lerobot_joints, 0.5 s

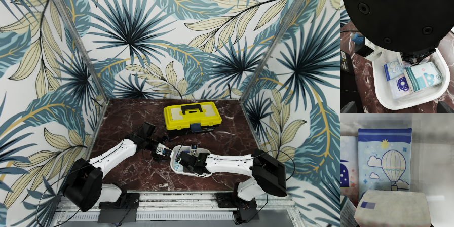R joints 63 89 45 -34 17 68, 172 -74 33, 34 5 -94, -10 -99 -9, 43. L joints -30 79 48 -27 46 82, 210 44 151, -5 -81 -58, -83 36 -43, 88. Camera -109 59 880, 63 -2 -78, -1 -100 2
{"right_j1.pos": 62.8, "right_j2.pos": 89.2, "right_j3.pos": 45.3, "right_j4.pos": -34.0, "right_j5.pos": 17.3, "right_j6.pos": 67.8, "right_grip.pos": 48, "left_j1.pos": -29.8, "left_j2.pos": 78.6, "left_j3.pos": 48.1, "left_j4.pos": -27.2, "left_j5.pos": 46.5, "left_j6.pos": 82.1, "left_grip.pos": 97}

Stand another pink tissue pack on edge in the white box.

{"right_j1.pos": 60.9, "right_j2.pos": 78.7, "right_j3.pos": 54.8, "right_j4.pos": -48.4, "right_j5.pos": 11.5, "right_j6.pos": 62.2, "right_grip.pos": 35, "left_j1.pos": -30.2, "left_j2.pos": 78.8, "left_j3.pos": 48.3, "left_j4.pos": -26.6, "left_j5.pos": 46.1, "left_j6.pos": 81.2, "left_grip.pos": 97}
